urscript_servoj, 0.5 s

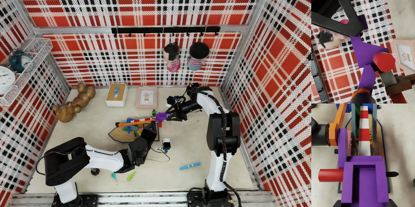R joints 6 113 93 -67 -56 -87, 372 -132 171, -4 83 -56, 100 5 0, 40. L joints -64 104 44 52 -45 100, 307 -51 180, 94 -32 -10, -1 27 -96, 24. Camera -133 -64 879, 64 0 -77, -1 -100 -1
servoj([0.0967, 1.9804, 1.6235, -1.1702, -0.9788, -1.5190]) # right
rq_move(147) # right
servoj([-1.1108, 1.8080, 0.7684, 0.9156, -0.7868, 1.7417]) # left
rq_move(191) # left

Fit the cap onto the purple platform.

servoj([0.0943, 1.9867, 1.6326, -1.1831, -0.9786, -1.5300]) # right
rq_move(255) # right
servoj([-1.0806, 1.8218, 0.7859, 0.9176, -0.7521, 1.7509]) # left
rq_move(255) # left
